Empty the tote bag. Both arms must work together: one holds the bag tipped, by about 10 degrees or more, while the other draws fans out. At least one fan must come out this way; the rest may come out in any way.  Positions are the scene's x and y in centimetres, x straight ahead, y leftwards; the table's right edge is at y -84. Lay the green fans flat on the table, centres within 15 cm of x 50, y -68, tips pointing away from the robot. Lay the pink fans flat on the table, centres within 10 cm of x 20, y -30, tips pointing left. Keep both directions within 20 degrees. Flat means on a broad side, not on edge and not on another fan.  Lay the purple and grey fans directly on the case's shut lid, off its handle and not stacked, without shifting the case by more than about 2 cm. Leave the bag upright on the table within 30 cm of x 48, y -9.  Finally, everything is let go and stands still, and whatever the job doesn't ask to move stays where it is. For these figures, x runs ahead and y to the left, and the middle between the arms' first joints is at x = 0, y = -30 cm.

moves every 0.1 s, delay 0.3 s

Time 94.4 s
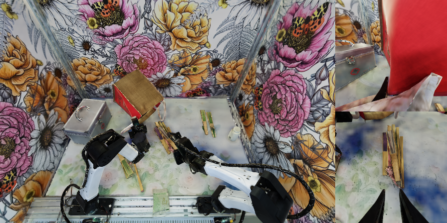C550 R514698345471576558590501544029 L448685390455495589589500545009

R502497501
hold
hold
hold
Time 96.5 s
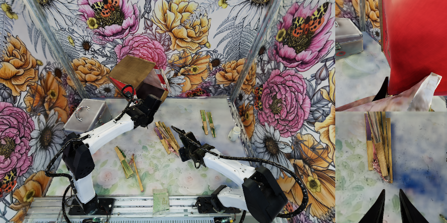C550 R525704347483587546592498538029 L461653395466544583573456553009

R491529510497497500500 L491513492481493484492
R491525512 L490509493483493483492
R492516509 L489511495484492483492
R493512507 L489514496484492483492
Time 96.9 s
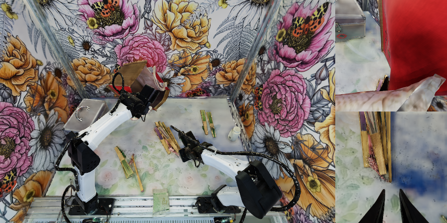C550 R525709347484590540592498540029 L461653394475564572559451564009

R496511502 L487517498484492483492
R498511499 L486518499484492482492
R499511498497499500500 L484519501484491482492
R499510498497499500500 L484519503485491481492
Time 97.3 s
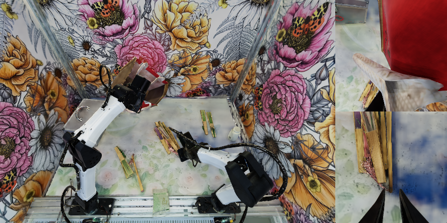C550 R523714350484590541591498541029 L459649395489575565542444571009

R499509497497499500495 L483521504485491481492
R500508496497499500495 L482524505484491481492
R500507496496499500492 L480526509484490480492
R500507496496499500492 L480528512484490480492
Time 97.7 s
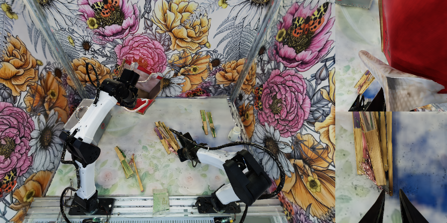C550 R523716351483590541591498541028 L454649397503582558522443579009

R500507496496499500492 L480534515482490481492
R500505496497499500492 L480539517481490481492
R499503497498499500493 L484543517481491484492
R500501498499499500494 L486547513481492487492
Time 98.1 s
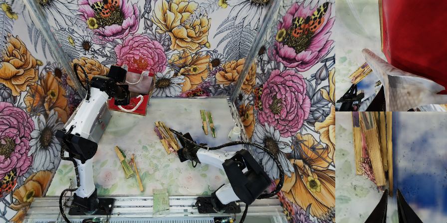C550 R523716350483590541591499541017 L447652401516585550500449586009

R501501499499500499495 L493542505484495492492
R501501499499500499495 L498536498488498495492
R501486500499500499495 L500530494491500498492
R500471500499500499495 L500527494493500499492
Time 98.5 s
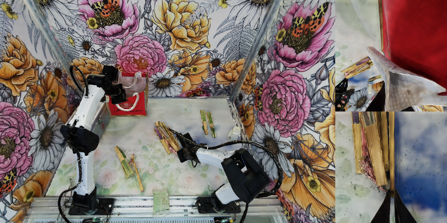C550 R523717350482590539591500542008 L440661409526587542483461590009

R500465500500500499506 L498514495497500500492
R499458500503495498500 L497511494497499501492
R499456499505490496500 L497511494496499501492
R499463497506484492500 L497510495496499502492
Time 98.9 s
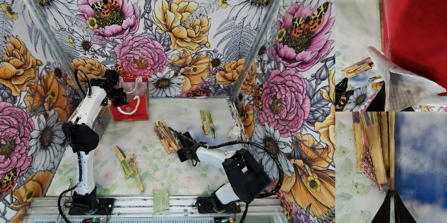C550 R523715350484591537591499542007 L441669409529588537481467593009

R498469496508480490500 L497510494495500502492
R496478493509477489500 L496510494495500502527
R495482492511475489500 L496510494495500502527
R494483492513475490500 L496510494495500502520
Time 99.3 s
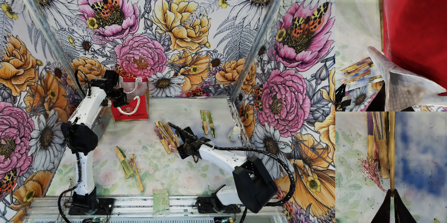C550 R522704350483591538587495550007 L441669409529588538481466592009

R494486491515475491500 L497510494495500502500
R494491489515476491500 L493496488496500502500
R494493490515476491500 L489482484496500501500
R494491497513483494500 L490480487
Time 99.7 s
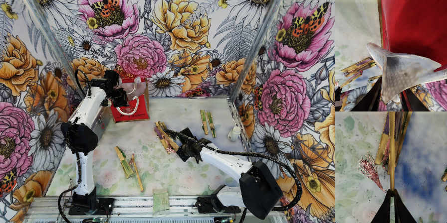C550 R520701346481590540571484569007 L441669409529588538481467592035

R493491500514483496500 L490476481498503503500
R492491500515482496500 L491484472496507506500
R492495498517478496500 L497494463495513511500
R491495498518477497500 L501499459497518515500
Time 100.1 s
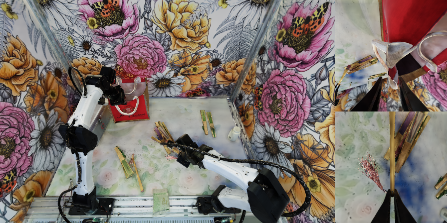C550 R519701341479588543551472581007 L439661406529587539480465592035

R491497502519476498500 L504500455499521517500
R489497504520475500500 L509498455502523518500
R488498505520475501500 L510500456504523518500
R487497506519475502500 L509504459505522518500
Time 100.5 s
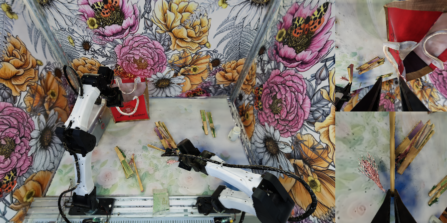C550 R519703338475585547531461587007 L437660397525591532493469595035

R486493507516481504500 L505504472505517514500
R486491509515483505500 L504506475505515512500
R486491508515483505500 L504509474505514512500
R487493506515482505500 L506514465504514513500
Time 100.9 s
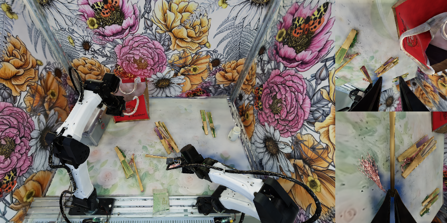C550 R519708337467580550509450586007 L442661381518595526520470593035

R488491505512486505500 L506507476505511509500
R488487505510491505500 L505506477506510509500
R488484506508495506500 L504509476506510509500
R490486506506497506500 L505515467504512512500
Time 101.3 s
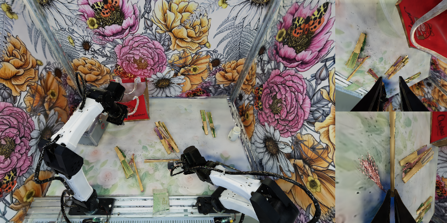C550 R518710337460576551495443582007 L445665370513596525537472589035

R492488504505498505500 L506509474504510509500
R493489503504499505500 L505508476505510509500
R495491503503499504500 L503511473505510510500
R497494502502500503500 L503515465504512512500
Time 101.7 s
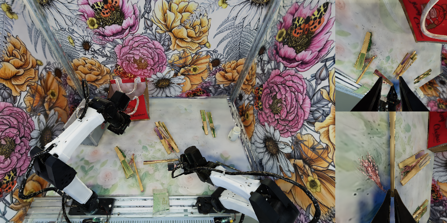C550 R517709338456573552492439579007 L448668360508596526549474583035

R498498501 L503510474504509509500
L502510476504509509500
L503512474504509510500
L504516465504511512500
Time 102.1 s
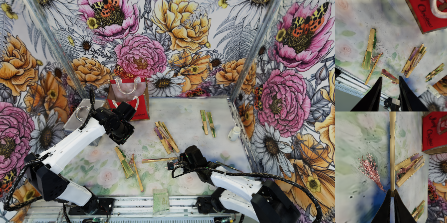C550 R515707339453570554493436577007 L451672350504596527561476576035

L502511473503508510500
L500511475504506509505
L500513473504506510505
L502517464504509512500
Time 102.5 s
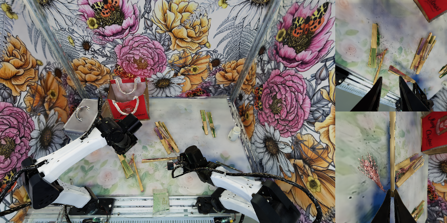C550 R515707339453569554493436576007 L454676339500596528573481566035

L500512473504506509500
L498515477504505510500
L498519477504505510500
L500523474504506511500
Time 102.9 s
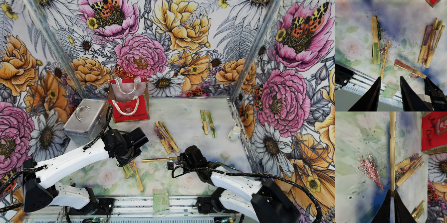C550 R515707339453569554494436577007 L458680329497595530581485556039

L503527476504507510500
L504527482505505510500
L504528486504504509500
L502520493504502507500
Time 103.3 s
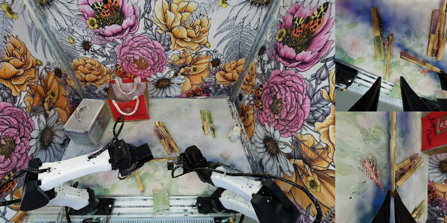C550 R515707339453569554494436577007 L460685320493595532587490548039

L500516496504501506500
L499515496504501506500
L499517495504502507500
L497516495504502507500
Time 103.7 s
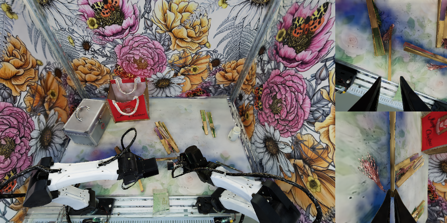C550 R515707339453569554494436577007 L463692314490594533591495542039

L497513497504502506500
L496512498504501505500
L496512498503501506500
L495512498503501506500
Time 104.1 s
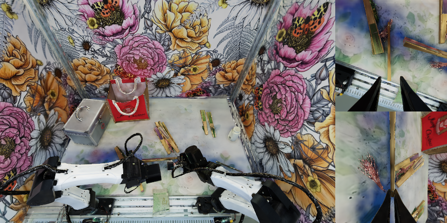C550 R515707339453569554494436577007 L465695312489593534592497539039

L495511498503501506500
L494509499503501505500
L493507501503500505500
L492506502503500505500
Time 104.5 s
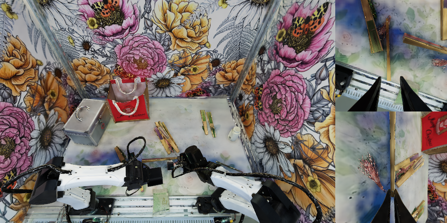C550 R515707339453569554494436577007 L466698311489593535593498537039

L491505502503500505500
L491505502503500505500
L491505502503500506500
L492504502503500505500
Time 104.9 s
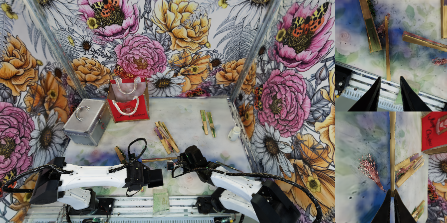C550 R515707339453569554494436577007 L467698310489593535593497536039

L494502501502499504500
L495500500
L496499500
L497499500
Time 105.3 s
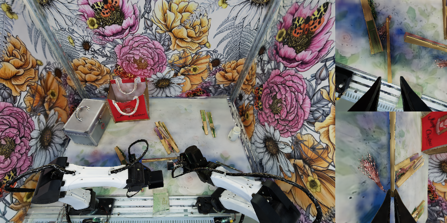C550 R515707339453569554494436577007 L466700311486592537593500536039

hold
hold
hold
hold
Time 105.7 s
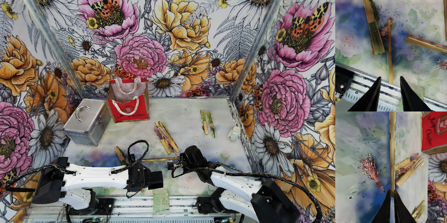C550 R515707339453570554494436577007 L464700311484591538593501537039

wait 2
R500512499 L500510504
R500524499 L498520508500499499500
R500525500 L497530511
R497514504502500502500 L497534514500498498500
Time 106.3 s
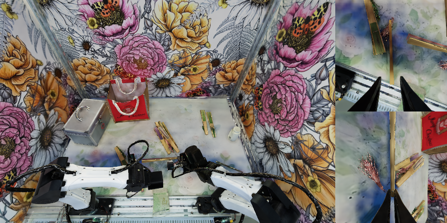C550 R515707339453570554494436577007 L464700311484591538593502537039

R493497509505500504500 L502528515500500497500
R494495507504499503500 L504521515501501496500
R496492504504499503514 L507516511501502496500
R497491502503499502511 L506514507501503496500
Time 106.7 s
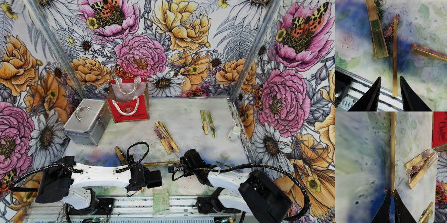C550 R517716337455573552493439579007 L460708313480591536592504540039

R497491500503499502524 L506512504501502497500
R497490499502499502517 L505509503501502498500
R499494499501499501510 L504508503
R500497498 L503507503
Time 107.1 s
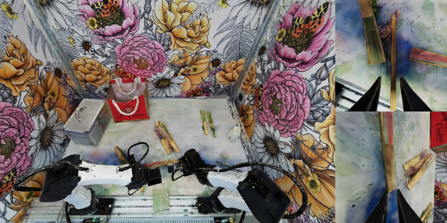C550 R516715338454571553494438578022 L461713315481591536592503540039

R499492498 L502506503500501498495
R499485499 L502504503500501499495
R498479500 L502503502500501499492
R497474502 L501503502500502499492
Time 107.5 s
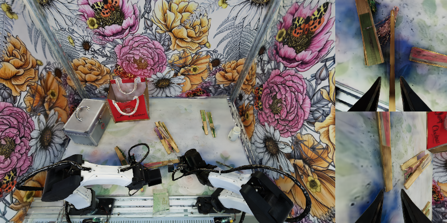C550 R516714338453570554494437577035 L461715316482591536592502540038

R497469501493500500500 L502502502500502499492
R498466499484500499500 L501502502500501499492
R498472499478503500500 L501501501500501499492
R500482496474506502500 L501501500500500499492
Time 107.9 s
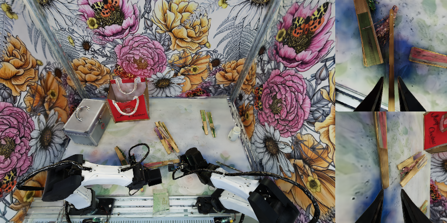C550 R516709338453570554494437577035 L462715316483591537592502539028

R503501490472509503500 L500500500500500500492
R504507489472512504500 L500499500500500500492
R502504493475515506505 L501486500500500500494
R499500499477517508505 L501472500500500500495
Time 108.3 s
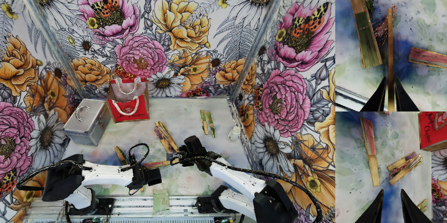C550 R515699342455577546500449586035 L462716316483592537592501538017

R497498502480518509500 L502460501500500500495
R497498502482517509500 L503455501501500499495
R496497501485513508500 L499462500500500500495
R496496503486515508500 L494477498500500502506
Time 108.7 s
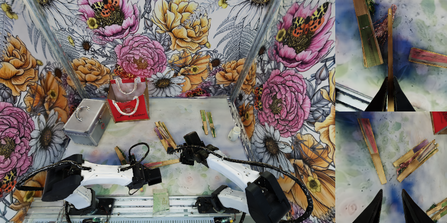C550 R517702341459585534516470594040 L462713316483591537592502538011

R496496505487518509500 L493487498
R496497507488521509500 L495491499
R497497508489523509500 L498491500
R496496511493525509500 L500491500
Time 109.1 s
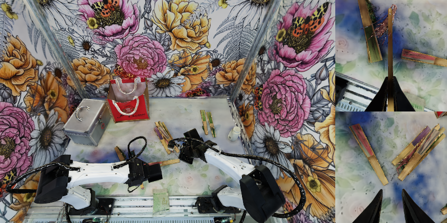C550 R517703343460587528533485593040 L463704317484592537592500538010

R496494515496527509500 L500491500
R497493514499520506500 L501492501
R499495514501520505500 L502494501
R499497512502520504500 L501497500
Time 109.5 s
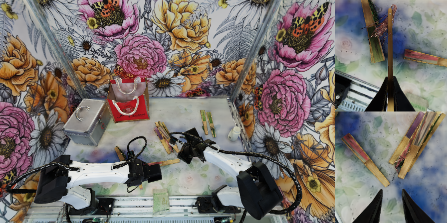C550 R518704344461588528554497584040 L462704316483591537592502538011

R499498510502517503500
R500498510503519503500
R501497513504521503500
R501497511503518502500
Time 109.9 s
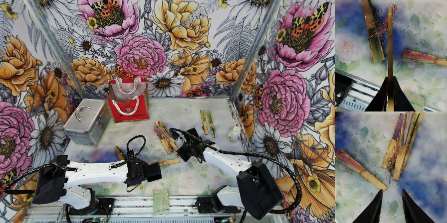C550 R518704347464586535570500572040 L462702316484591537592501538011

R501497509503513502500
R501497507503508501500
R499497505502504501500
R499498503
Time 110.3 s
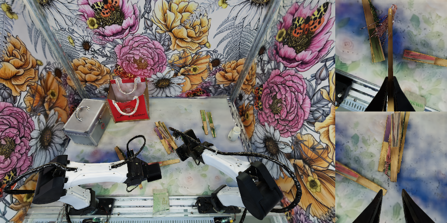C550 R518704349469585542581501559040 L462702317483591537592501538011

R498498502
R498498502
R499499501
hold
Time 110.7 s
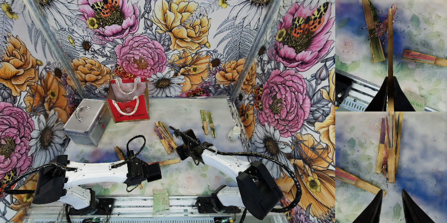C550 R518704350470585544584501555040 L462702317483591537592501538011

hold
hold
hold
R498512503 L502497501499507503500
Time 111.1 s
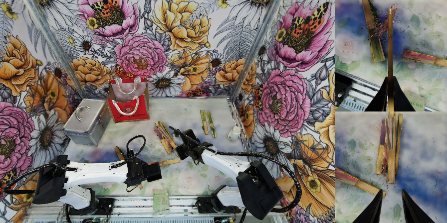C550 R518703350470584545584500555040 L462702317483591537592501538011

R496525506500498500500 L503493502498515505500
R494527510 L505490503498522508500
R492521513 L503489502498526511500
R491508514503498502500 L503490503499528512500
R492504512504498502500 L503491503499528513500
